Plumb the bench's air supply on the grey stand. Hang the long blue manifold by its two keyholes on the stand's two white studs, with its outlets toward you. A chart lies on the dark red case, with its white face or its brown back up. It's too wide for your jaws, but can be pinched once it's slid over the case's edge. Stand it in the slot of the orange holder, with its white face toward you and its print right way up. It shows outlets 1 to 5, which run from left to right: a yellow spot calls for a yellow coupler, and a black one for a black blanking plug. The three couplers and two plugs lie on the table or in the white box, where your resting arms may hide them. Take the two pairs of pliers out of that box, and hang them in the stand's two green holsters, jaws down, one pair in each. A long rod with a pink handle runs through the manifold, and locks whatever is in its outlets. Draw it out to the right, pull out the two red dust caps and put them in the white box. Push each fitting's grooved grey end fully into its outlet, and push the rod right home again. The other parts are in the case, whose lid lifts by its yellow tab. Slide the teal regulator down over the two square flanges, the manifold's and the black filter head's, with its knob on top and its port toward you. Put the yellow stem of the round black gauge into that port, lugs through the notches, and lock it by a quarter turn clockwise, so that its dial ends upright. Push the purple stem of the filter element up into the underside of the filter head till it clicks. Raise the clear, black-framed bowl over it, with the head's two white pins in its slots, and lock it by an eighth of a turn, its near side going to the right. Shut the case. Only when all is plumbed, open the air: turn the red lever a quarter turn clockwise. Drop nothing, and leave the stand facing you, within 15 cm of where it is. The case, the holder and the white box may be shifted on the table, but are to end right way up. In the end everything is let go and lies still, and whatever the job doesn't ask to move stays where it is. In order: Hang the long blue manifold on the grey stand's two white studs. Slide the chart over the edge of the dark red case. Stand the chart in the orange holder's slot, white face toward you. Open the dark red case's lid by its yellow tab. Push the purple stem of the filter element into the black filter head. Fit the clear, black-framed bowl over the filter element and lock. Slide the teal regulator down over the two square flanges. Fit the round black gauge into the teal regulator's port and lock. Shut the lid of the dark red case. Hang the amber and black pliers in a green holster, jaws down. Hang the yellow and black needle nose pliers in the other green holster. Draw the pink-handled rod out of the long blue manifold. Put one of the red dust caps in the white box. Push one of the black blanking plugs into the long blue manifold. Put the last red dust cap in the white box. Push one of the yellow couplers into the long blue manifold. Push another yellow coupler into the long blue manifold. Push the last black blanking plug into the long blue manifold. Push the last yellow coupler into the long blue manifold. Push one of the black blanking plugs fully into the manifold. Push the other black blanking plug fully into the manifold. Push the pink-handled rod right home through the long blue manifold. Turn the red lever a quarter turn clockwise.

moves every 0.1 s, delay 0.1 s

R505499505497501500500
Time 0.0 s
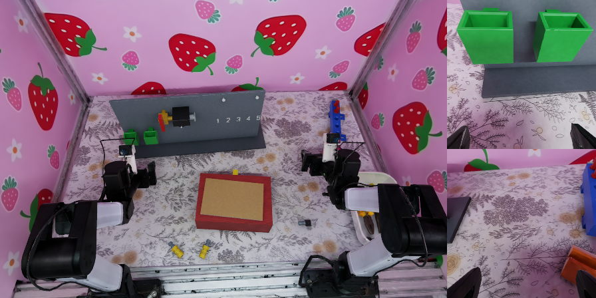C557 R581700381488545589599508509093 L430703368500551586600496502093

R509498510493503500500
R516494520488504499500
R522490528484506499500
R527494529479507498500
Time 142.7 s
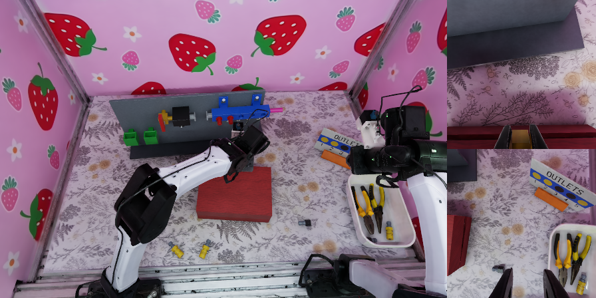C557 R587654345497587550600500506031 L512695370503584555600500494016

L497469482510500500500
L497469479509500500500
L496469478509500499500
L497471475508500500500
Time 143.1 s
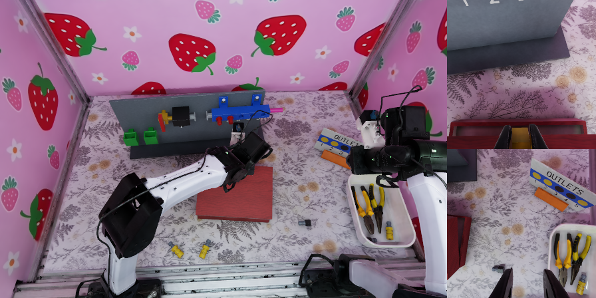C557 R587654345497587550600500506031 L512685364504576565600500495016

L497472474507500500500
L496475473506500500500
L496476471505500500500
L496478469504500500500
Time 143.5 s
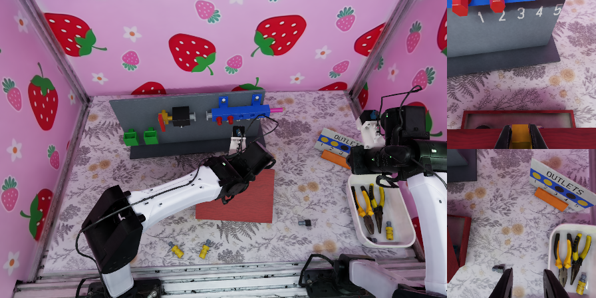C557 R587654345497587550600500506031 L511676357504569572600500495016

L496480468503500500500
L496482467502500500500
L496484466502500500500
L496487465
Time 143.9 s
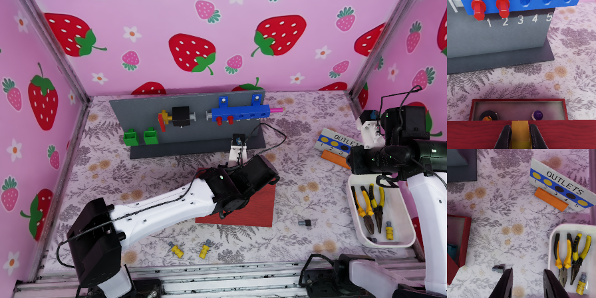C557 R587654345497587550600500506031 L511669347504565576600500495016

L496490464501500500500
L496493463
L496495463
L496498462
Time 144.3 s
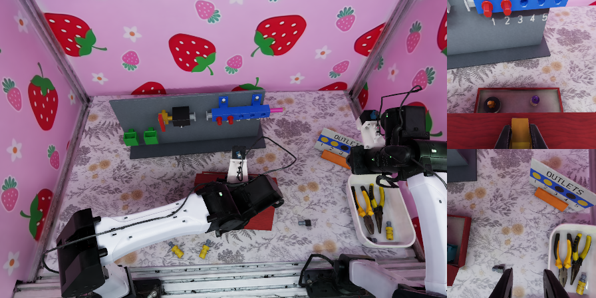C557 R587654345497587550600500506031 L510666337504563578600500495016

L496501462496500500500
L496504461496500500500
L496507461495500500500
L496510461494500500500
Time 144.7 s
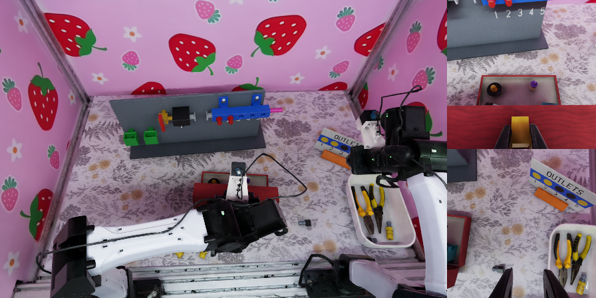C557 R587654345497587550600500506031 L509664324504562578600500495016

L496513461493500500500
L496516461491500501500
L496519461490500501500
L496522463489500501500
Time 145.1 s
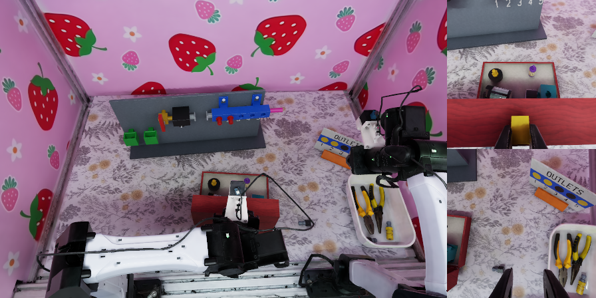C557 R587654345497587550600500506031 L509666313505563577600499494016

L497524466489500501500
L497522472490499501500
L498523476490499502500
L498522478490499502500
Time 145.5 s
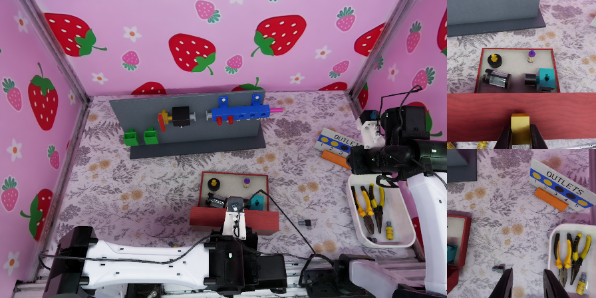C557 R587654345497587550600500506031 L508669306506565576600498494016

L498522480489499503500
L499522481489499503500
L499522483489499503500
L499521484490499503500
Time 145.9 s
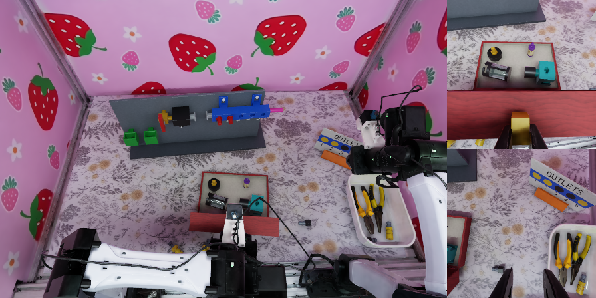C557 R587654345497587550600500506031 L508671303506566575600498494016

L499521484490499503500
L499522484489499503500
L499522485489499503500
L499521486490499503500
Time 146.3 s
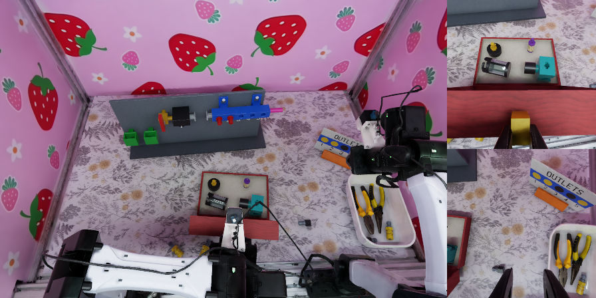C557 R587654345497587550600500506031 L508672301506567574600498493016

L499519488490499503500
L500518489490499503500
L500517490491500503500
L500517490491500503500
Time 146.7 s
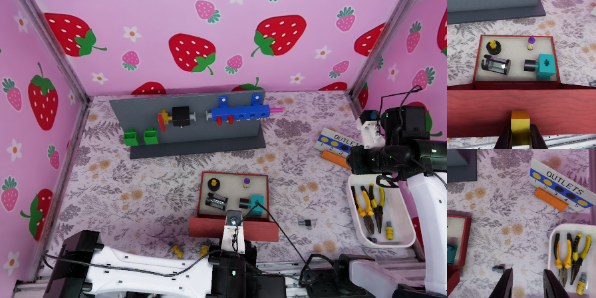C557 R587654345497587550600500506031 L508672300507567574600497493016

L500517490491500504500
L500516491491500503500
L500515492492499503500
L500513495493499503500
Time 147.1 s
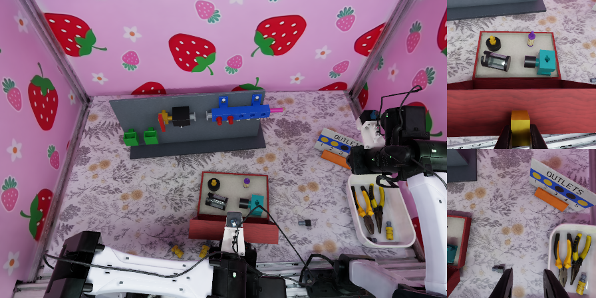C557 R587654345497587550600500506031 L508673298506569572600498493016

L500511497494499503500
L500510498495499502500
L500510498496499502500
L500510499496499502500
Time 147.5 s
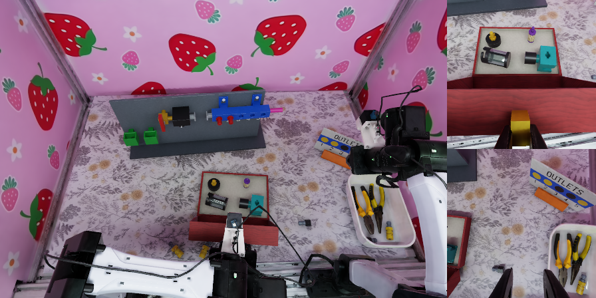C557 R587654345497587550600500506031 L508674298506570571600498493016

L500509499496499502500
L500509499496499502500
L500509499496499502500
L500509499496499502500
L500508500497499502500
L500508500497499502500
L500508500497499502500
L501508500497500502500
L501508500497500502500
L500508500497500502500
L500508501497499502500
L501508501497499502500
L501508501498500502500
L500508501498500502500
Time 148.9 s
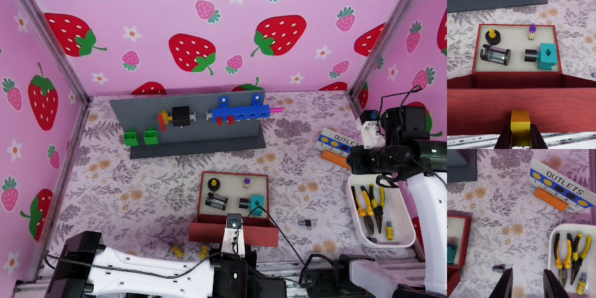C557 R587654345497587550600500506031 L508675297506572569600498493016

L500504500
L499500499500499501500
L499500499499499501520
L499500500499499501520
L501498501500500500513
L505495502
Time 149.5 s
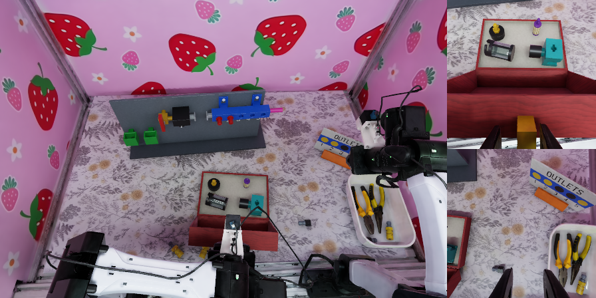C557 R587654345497587550600500506031 L506676296503573568600501495035

L506494503502502498500
L506494503502502498500
L506494503502502498500
L506494503502502498500
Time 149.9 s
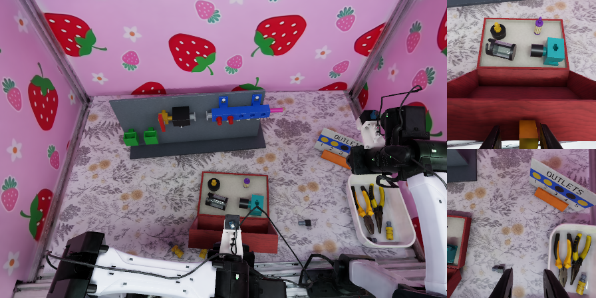C557 R587654345497587550600500506031 L506676297502574568600501496035

L506494502502502498500
L505495502502501497500
L504495502502501497500
L503495501
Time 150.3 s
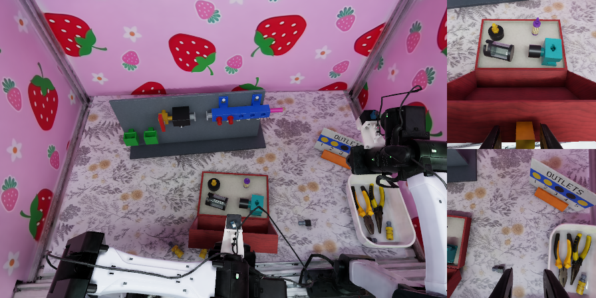C557 R587654345497587550600500506031 L507676297504573568600500494035

L502496501
L500497500
L500497500
L500498500
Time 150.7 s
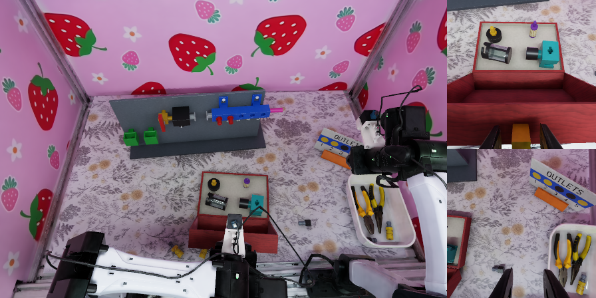C557 R587654345497587550600500506031 L507675297505572569600499494035

L500498499
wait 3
R494503503500496500500 L499498498
R489506506500491500500 L499496496
R477514515499479500500 L499495495
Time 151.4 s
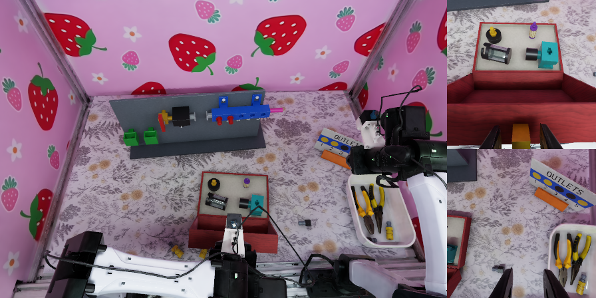C557 R586654345497587550600500507031 L507675297505572569600498494035

R464522522497468501500 L498494494
R452528526497459502500 L497494493
R446530527499454503500 L496495493
R442529523502452504500 L496496493
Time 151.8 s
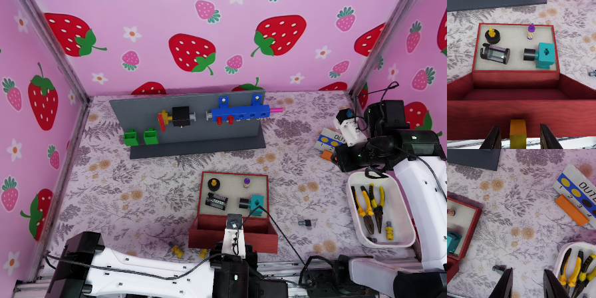C557 R575662352482589541592501539031 L508672296507572569600497494035

R440528520504450505500 L495497493
R438528514505450507500 L496496492
R438529511506450509500 L496495492499499503500
R437530505506450511500 L496495492499499503500
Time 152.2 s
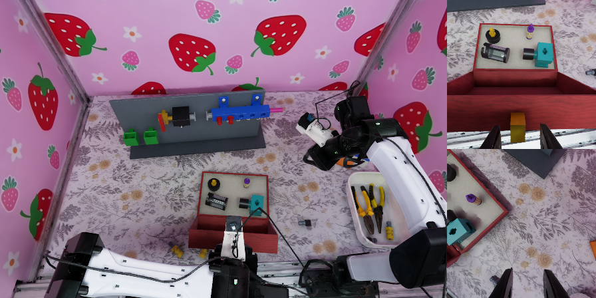C557 R558672357462588528564504577031 L508670294507572569600496494035

R436530500507450512500 L495497491500499504500
R436531495508451514500 L494500490500499505500
R436531490509452516500 L495501490500499505500
R444531489507462514500 L496503493500499505500
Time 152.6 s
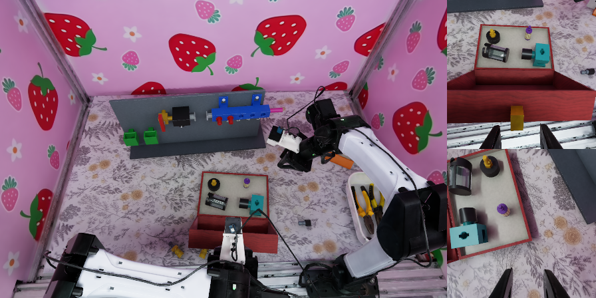C557 R540683358445583509521503598031 L508666292508572569600495494035

R451530490505472512500 L496505496500499505500
R464522493503483509500 L496507497500499505500
R475515495502491507500 L497507498500499505500
R485507496500495506500 L498507498499499504500
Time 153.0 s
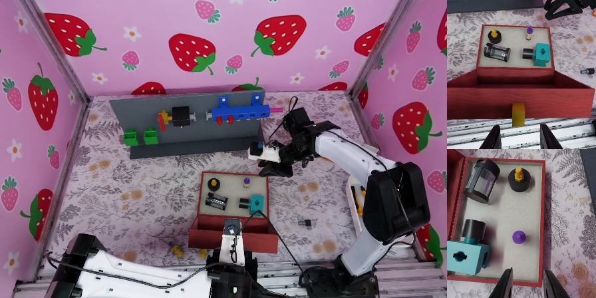C557 R529692356439579500499499600031 L507666291507572569600495494035

R491504495499497505500 L498507497499500504500
R493503494497498504500 L498507497499500504500
R494504492496498503500 L498505497
R495504491496498503500 L499504498
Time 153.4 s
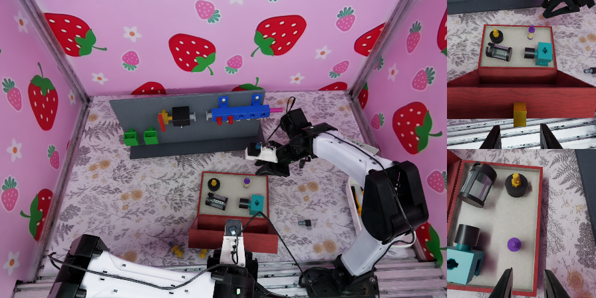C557 R528692357438578502498496600031 L507667291505572569600498494035

R495505490495498502500 L499502499
R496504491496498502500
R497503494497498501500
R499502496
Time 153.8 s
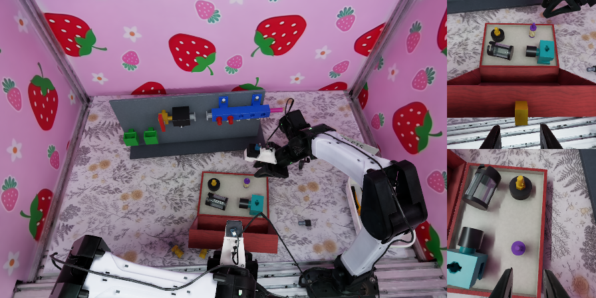C557 R526693356436577499497499600031 L507668291504573569600499494035

R500501498
R501500498
hold
hold
